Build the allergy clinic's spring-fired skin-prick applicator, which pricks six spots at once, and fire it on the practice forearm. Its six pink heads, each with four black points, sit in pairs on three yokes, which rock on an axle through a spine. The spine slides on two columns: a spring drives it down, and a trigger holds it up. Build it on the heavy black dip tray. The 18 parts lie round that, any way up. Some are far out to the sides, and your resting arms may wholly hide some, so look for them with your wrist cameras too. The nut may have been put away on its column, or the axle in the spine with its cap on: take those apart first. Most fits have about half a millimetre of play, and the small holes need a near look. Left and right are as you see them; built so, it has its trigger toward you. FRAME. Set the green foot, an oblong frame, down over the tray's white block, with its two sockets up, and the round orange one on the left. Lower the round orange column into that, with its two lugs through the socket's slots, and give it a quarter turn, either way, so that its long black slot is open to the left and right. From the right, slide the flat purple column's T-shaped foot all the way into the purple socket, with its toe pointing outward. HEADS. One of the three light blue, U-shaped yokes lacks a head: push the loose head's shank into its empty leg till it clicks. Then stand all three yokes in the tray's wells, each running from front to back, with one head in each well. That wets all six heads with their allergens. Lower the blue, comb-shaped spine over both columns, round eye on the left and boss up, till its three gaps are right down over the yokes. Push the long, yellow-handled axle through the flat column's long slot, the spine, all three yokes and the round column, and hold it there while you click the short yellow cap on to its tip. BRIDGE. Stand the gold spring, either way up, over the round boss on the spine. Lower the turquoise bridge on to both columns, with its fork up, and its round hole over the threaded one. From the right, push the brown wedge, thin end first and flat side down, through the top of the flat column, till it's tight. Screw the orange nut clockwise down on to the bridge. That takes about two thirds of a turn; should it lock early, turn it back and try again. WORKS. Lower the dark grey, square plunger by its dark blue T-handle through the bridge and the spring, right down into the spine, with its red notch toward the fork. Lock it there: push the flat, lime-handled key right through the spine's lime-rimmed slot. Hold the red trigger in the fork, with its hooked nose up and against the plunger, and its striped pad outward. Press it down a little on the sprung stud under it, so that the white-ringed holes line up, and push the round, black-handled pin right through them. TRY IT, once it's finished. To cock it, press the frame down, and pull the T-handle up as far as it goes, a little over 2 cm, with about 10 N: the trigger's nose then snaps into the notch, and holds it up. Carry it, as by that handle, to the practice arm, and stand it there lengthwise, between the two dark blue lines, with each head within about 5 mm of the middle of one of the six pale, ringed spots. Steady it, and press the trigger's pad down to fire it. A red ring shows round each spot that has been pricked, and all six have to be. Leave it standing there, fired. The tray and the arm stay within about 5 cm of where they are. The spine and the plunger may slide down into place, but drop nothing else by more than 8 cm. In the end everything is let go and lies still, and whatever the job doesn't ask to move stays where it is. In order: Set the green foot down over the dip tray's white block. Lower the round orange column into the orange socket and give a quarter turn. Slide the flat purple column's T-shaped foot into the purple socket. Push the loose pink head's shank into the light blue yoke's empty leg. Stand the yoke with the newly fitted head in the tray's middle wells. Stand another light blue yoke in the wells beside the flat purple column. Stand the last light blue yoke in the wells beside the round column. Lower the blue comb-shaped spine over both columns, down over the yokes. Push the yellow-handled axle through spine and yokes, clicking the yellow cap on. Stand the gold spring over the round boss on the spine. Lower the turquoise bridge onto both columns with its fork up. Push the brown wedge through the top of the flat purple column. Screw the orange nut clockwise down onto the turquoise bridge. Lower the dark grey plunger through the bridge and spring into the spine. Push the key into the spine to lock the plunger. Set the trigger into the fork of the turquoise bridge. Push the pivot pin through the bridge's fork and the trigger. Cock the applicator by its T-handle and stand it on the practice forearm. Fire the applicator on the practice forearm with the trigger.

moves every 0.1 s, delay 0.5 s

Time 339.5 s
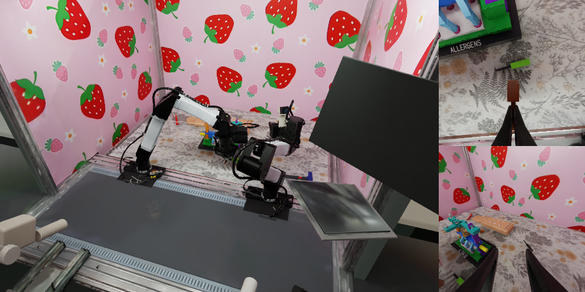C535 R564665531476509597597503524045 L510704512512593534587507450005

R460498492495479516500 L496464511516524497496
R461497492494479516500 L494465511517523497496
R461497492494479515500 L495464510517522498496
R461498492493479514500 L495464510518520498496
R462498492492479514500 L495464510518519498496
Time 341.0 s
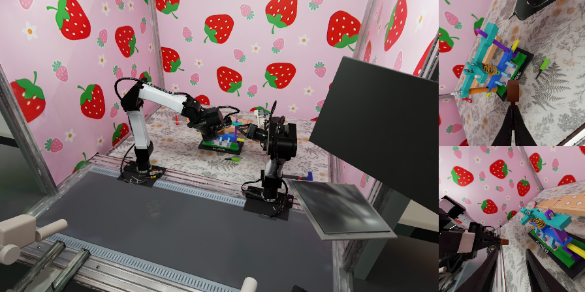C535 R522670527415503553542564564045 L495679525536572560528553420005

R487490498500492502500 L505487498500501491496
R491491499501494502500 L505487498500500491496
R492494500501494501500 L504489498500500492496
R491495500500494501500 L504493499500500495496
R489495499501494501500 L502498499
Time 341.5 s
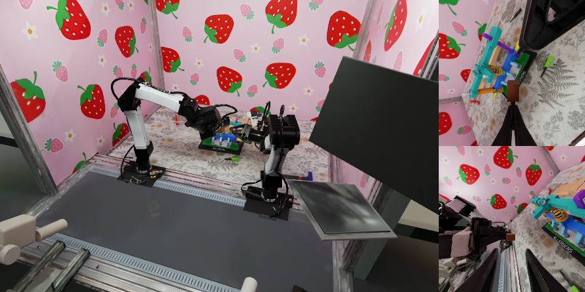C535 R514672525408501540527574561045 L493677526537569562522558421005

R491495499501495501500
R494495500502496501500
R497493501503497501500
R497492501503497501500
R497492500503497500500
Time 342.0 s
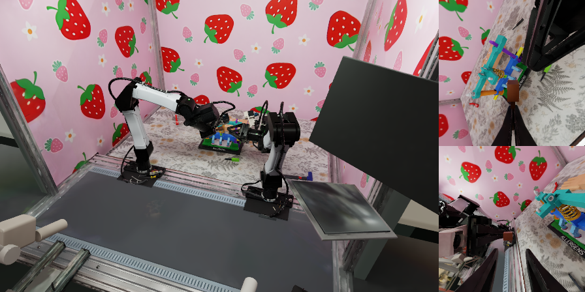C535 R511671525406501535523577560045 L495674526543566562526556421005

R498492500503498500500
R498495500503498500500
R499498499
R499498499
hold
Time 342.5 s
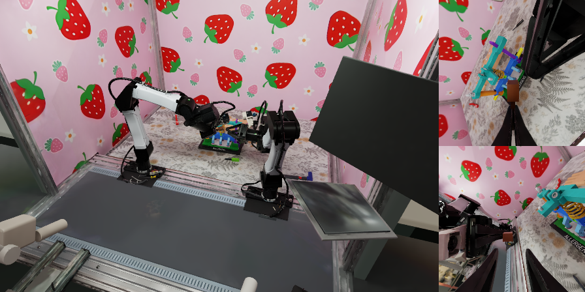C535 R510672525406501533522578559045 L495674526543566562526556422005

hold
hold
hold
R498499504501502500500
R496499507501504500500
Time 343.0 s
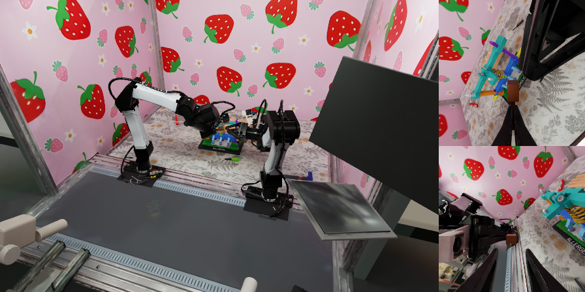C535 R510670525405500531520576561045 L495674526543566562527556421005

R491499508501503500500
R489500510500503500500
R489501510500503500500
R492501509500504500500
R496501508500504500500
R497501507500504500500
R495501506500503500500
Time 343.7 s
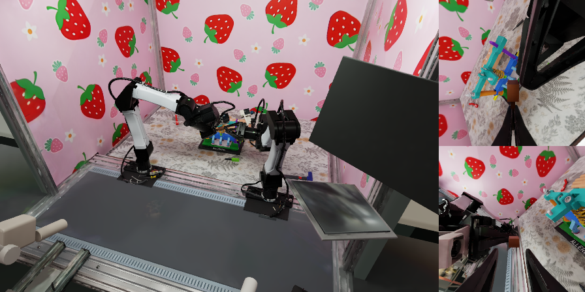C535 R507670525404500530519576562045 L495674526543566562527556421005

R493501505
R493501505500501500500
R497501506
R500501506
R501501505
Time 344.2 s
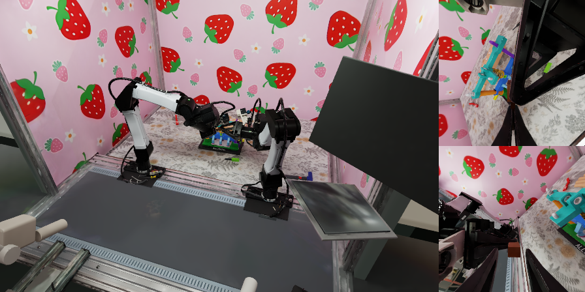C535 R503670526404500529519576562045 L495674526542566562526556421005

R501500504500503500500
R501501504500503500500
R501501504
R501501503
R501501502
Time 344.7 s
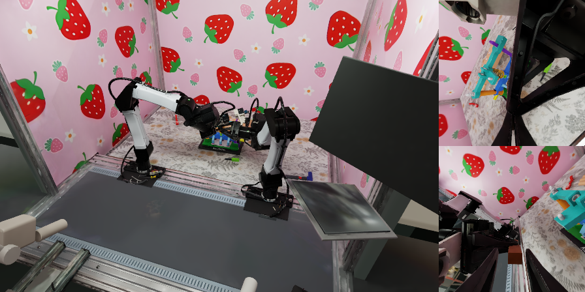C535 R501670526404500528518576562045 L495674526542566562526556421005

hold
hold
R500501500500500500460
R500501500500500500460
R500501499500500500476
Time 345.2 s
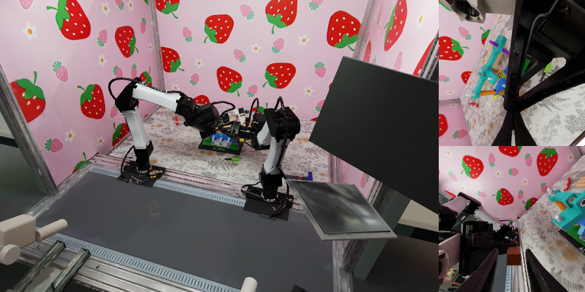C535 R501670527405500530520576562045 L495674526542566562526556421005

R500500498500499500484
R500500498500499500484
R500500498500499500484
hold
hold
